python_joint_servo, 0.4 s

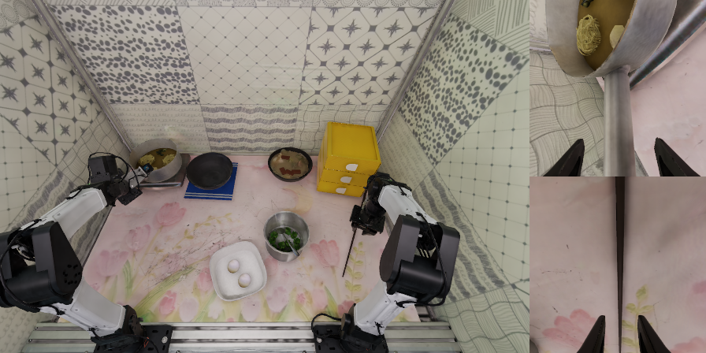R joints -18 102 73 -60 0 9, 308 -400 65, 0 0 -100, -45 -89 0, 30. L joints 13 99 69 -16 -8 64, 452 440 136, 64 29 -71, -47 -59 -66, 65. Camera -46 -58 800, 63 -1 -78, 0 -100 1
right.servo_j([-0.308, 1.782, 1.280, -1.054, 0.002, 0.161])
right.gripper.move(0.030)
left.servo_j([0.230, 1.724, 1.211, -0.277, -0.148, 1.114])
left.gripper.move(0.065)

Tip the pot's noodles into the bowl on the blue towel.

right.servo_j([-0.310, 1.790, 1.289, -1.072, 0.002, 0.158])
left.gripper.move(0.064)
